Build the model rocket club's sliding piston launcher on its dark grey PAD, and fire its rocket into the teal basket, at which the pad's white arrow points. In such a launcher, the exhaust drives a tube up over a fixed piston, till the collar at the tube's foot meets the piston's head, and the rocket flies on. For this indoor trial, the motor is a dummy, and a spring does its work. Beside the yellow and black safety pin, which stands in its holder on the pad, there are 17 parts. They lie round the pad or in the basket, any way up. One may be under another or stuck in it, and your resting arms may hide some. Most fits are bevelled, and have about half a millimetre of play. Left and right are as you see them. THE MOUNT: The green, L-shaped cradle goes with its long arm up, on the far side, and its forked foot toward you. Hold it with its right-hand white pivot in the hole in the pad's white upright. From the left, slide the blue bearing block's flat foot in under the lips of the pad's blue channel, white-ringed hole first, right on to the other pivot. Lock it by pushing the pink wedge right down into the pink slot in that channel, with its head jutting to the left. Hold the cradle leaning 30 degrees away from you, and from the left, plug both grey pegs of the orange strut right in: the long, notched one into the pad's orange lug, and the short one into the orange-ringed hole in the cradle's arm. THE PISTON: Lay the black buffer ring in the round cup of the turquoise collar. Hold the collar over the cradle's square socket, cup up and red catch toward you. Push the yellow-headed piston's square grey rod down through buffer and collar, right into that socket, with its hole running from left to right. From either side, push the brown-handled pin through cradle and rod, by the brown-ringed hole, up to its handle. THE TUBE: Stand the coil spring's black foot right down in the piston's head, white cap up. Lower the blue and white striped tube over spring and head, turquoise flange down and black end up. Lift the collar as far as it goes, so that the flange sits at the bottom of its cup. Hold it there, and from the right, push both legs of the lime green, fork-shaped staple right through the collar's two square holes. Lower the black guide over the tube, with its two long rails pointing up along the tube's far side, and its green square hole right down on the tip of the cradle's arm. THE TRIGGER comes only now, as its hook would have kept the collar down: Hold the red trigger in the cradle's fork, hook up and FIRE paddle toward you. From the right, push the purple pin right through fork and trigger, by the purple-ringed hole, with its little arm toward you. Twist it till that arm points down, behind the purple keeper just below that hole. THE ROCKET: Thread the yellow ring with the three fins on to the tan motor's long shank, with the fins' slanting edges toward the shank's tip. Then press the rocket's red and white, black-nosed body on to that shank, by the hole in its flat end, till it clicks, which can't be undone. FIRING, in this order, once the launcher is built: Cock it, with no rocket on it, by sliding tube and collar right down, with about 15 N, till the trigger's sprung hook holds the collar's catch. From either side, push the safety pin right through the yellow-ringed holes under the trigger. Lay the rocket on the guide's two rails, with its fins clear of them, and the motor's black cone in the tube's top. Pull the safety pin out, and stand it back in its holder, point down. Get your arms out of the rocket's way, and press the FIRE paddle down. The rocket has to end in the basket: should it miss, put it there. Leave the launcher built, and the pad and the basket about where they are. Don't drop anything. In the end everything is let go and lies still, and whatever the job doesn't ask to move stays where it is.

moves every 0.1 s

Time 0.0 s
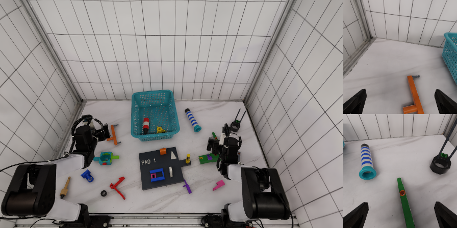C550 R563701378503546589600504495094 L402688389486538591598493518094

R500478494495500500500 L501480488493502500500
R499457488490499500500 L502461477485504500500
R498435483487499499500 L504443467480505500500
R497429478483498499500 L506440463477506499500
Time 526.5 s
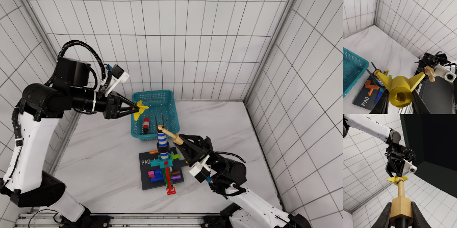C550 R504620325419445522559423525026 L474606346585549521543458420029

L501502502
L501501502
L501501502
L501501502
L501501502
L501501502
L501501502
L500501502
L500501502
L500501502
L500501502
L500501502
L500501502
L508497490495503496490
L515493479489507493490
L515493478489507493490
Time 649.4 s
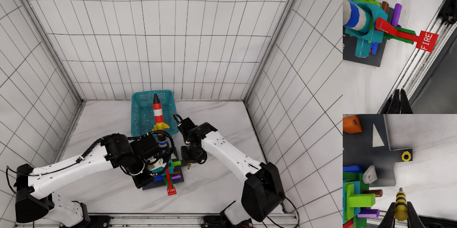C550 R521690341493600507599507512015 L479676311523597491548481415000

R500488549523490495490
R499491539518493497490
R497500530513496499490
R496506523510498500490
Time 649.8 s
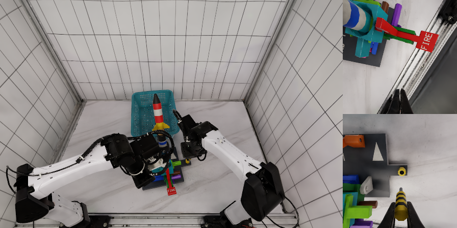C550 R522689348495598518598502520015 L479676311523597491548481415000

R495511519508499500490
R496514516507499500490
R496512515507500500490
R496510515507500501490
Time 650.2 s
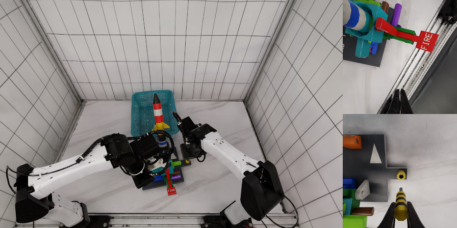C550 R522693349496598519598500521015 L479676311523597491548481415000

R495509515507500501490
R495509515506500501490
R496508514506501501490
R496505514506501501490
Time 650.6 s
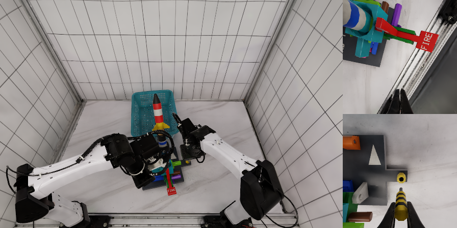C550 R521695349495598520598500522015 L479676311523597491548481415000

R496503513506501501490
R496501513506501501490
R497501512505501501490
R497502511505501501490
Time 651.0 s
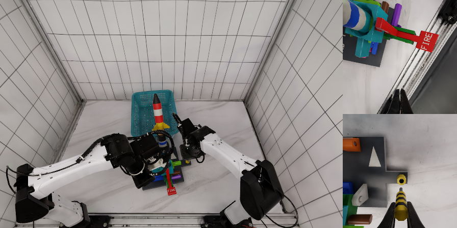C550 R521695350495598521598500522015 L479676311523597491548481415000

R497501510504501501490
R498501507503501500490
R499500505
R499499502
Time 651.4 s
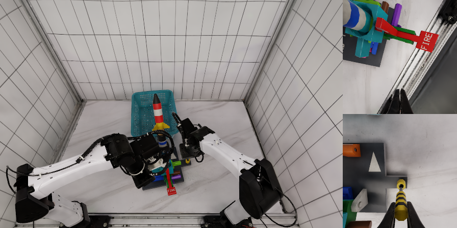C550 R521696353495597524598500521015 L479676311523597491548481415000

hold
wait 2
R500502500
R500505501
R500505501
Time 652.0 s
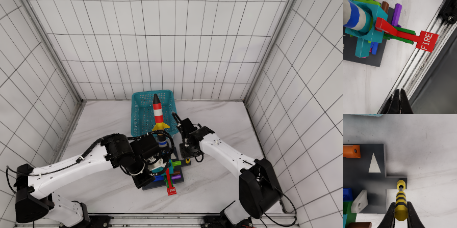C550 R521696353495597525598500521015 L479676311523597491548481415000

R500504500
R500502499
R501502499
R501502499
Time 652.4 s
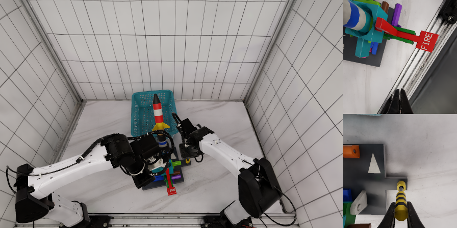C550 R520697353495597525598500521015 L479676311523597491548481415000

hold
hold
hold
hold
R500501500
R500502500499501500490
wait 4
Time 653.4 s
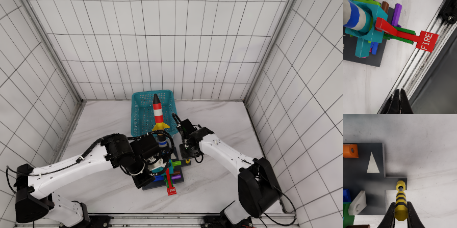C550 R521698353496597524598499521015 L479676311523597491548481415000

R499502500
R499502501
hold
hold
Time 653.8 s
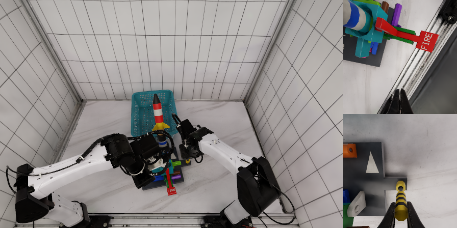C550 R521698353496597523598499520015 L479676311523597491548481415000

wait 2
R500502501
R499505501
R500506500
R500508499
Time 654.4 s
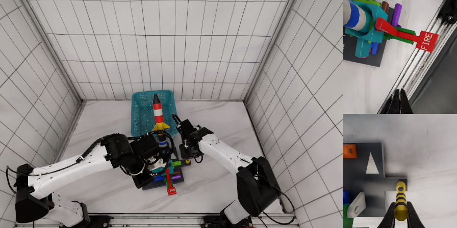C550 R521699353496597524598500520015 L479676311523597491548481415000

R500510500
R500508500
R500509500
R499509500
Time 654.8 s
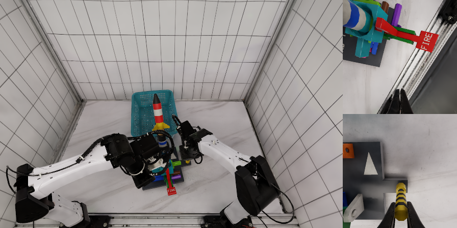C550 R521701353496597524598500520015 L479676311523597491548481415000

R500508500
R500505500
R500502500
hold
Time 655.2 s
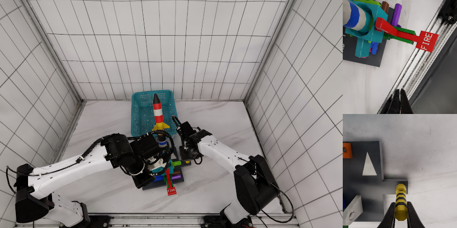C550 R521703353496597524598500520015 L479676311523597491548481415000

hold
hold
hold
hold
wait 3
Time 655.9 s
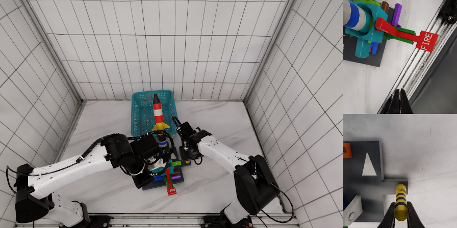C550 R521703353496597524598500520015 L479676311523597491548481415000

R500499500500500500514
R500498500500500500514
R500485497500500500512
R501472493
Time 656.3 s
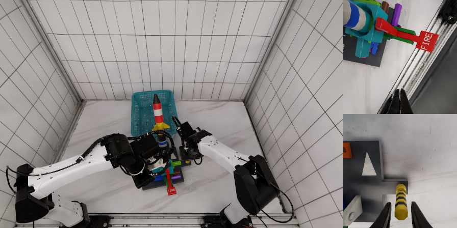C550 R521703353496597524598500520028 L479676311523597491548481415000

R504458491
R506447490502501501500
R507454490
R518461490502502501507
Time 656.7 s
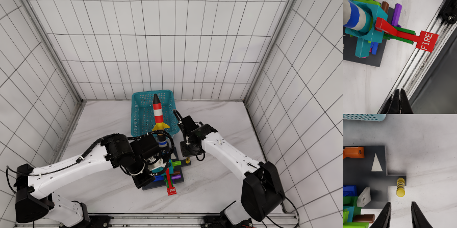C550 R521690352494596526598500520030 L479676311523597491548481415000

R529467492502504501507
R536466495503505502500
R537464495506504502505 L514498501
R536465495507502503505 L529496503
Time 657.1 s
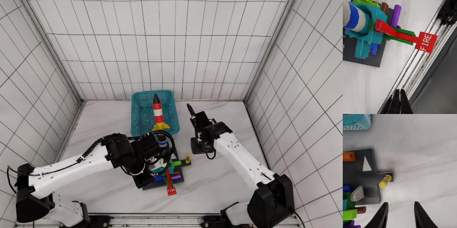C550 R533682352496595530599501511038 L481676311524597491548481414000

R536468494508501502500 L541494504
R537471492508501501500 L541500501
R536473489508501500500 L536505498
R533477487508500500500 L531508497
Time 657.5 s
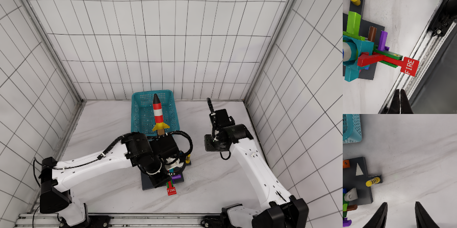C550 R545674352497592538600502505039 L494675311524597490546480414000

R523484488505499500500 L522507500
R517489487504498499500 L513509500
R513491488503498499500 L505510499
R513491488503499499500 L503512498
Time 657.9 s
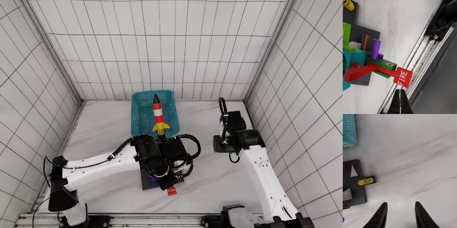C550 R554670350499590544600501501039 L500678309524597490547479414000

R513490488504499499500 L500514498
R509491490503498500500 L499512499
R507493490502498500500 L500509500
R505494492502498500500 L500507499
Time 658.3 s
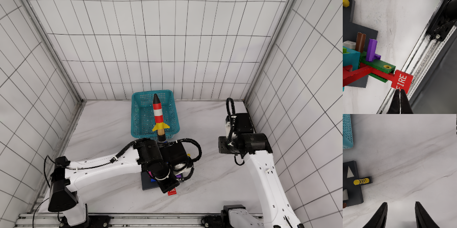C550 R558668348500588547600500499039 L500681308523597490547479414000

R504494492 L499507499
R504493492502498500500 L498507499
R504494492502499500500 L498507500
R502495493 L497504500
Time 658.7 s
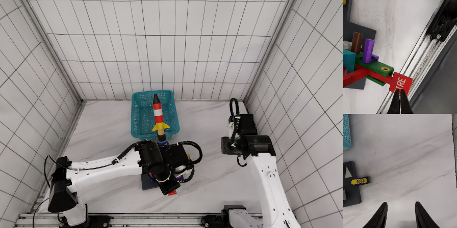C550 R560667347502587549600499498039 L501683307523597490548479414000

R499496494 L497502501
R498497495 L497501501
R497498495 L497500502
R497498495 L496500501
R497498495 L496500501
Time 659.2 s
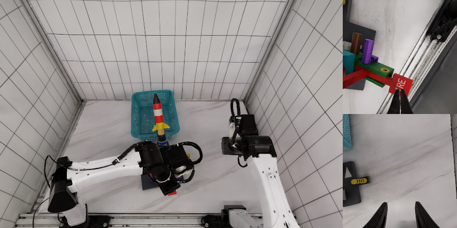C550 R561666347502587549600499498039 L501684307523597490548480415000

R497498496 L496500501
R498498497 L498498501
L499497501
L500497501
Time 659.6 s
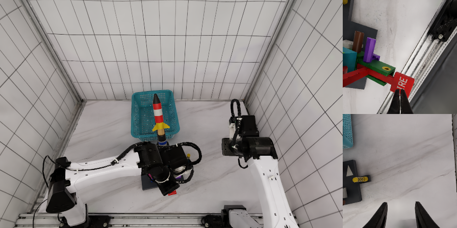C550 R560666345501587549600500500039 L500683307523597491548481415000

hold
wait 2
L500505497
L501510495
L501513493
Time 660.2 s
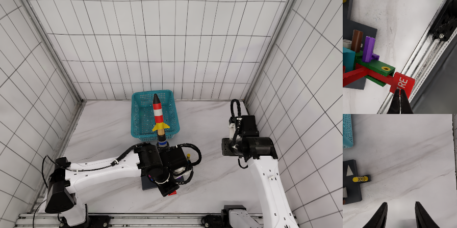C550 R560666345500587549600500500039 L500685307523597491548481415000

L502512494
L504509496
L503509495
L503512494
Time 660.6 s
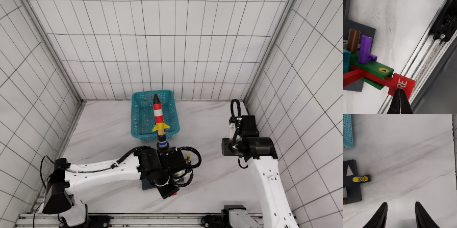C550 R560666345500587549600500500039 L500687306524597493549482415000

L503514493
L502513493
L502510495
L502507497
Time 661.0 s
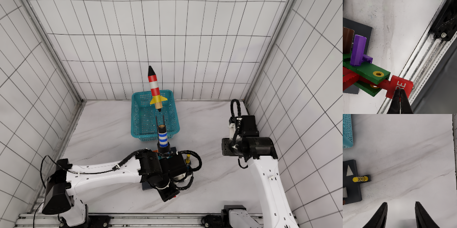C550 R560666345500587549600500500039 L501689304524597492548481414000

L501504498
L501504498
L501504498
L501504498
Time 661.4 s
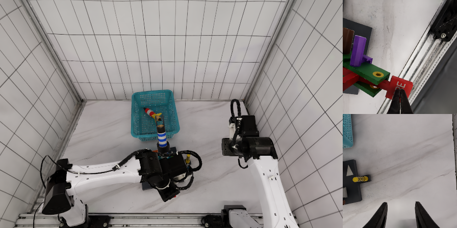C550 R560666345500587549600500500039 L501689304524597492548481415000

L501504498
L500504499
L500504499
L500504499
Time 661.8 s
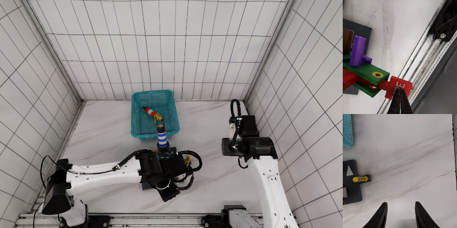C550 R560666345500587549600500500039 L501689304524597492548481414000

L500504499
L500504499
L500504499
L500503499
hold
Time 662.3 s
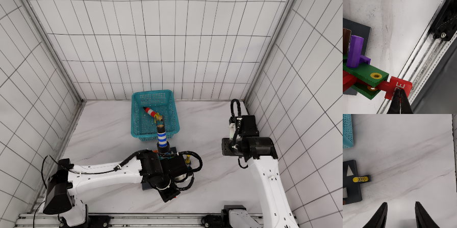C550 R560666346500587549600500500039 L501690304523597492548481415000

hold
hold
L498488506
L497476512
L491465519501500499514
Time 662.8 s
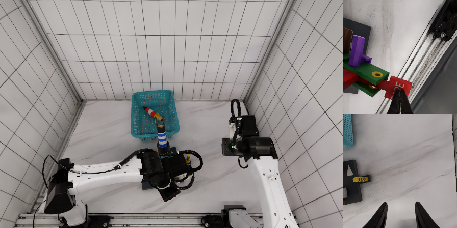C550 R560666346500587549600500500039 L501689304523597491549481415000

L485459525502500497507
L472466526503498496513
L463469525505497494507
L459468522507496492507
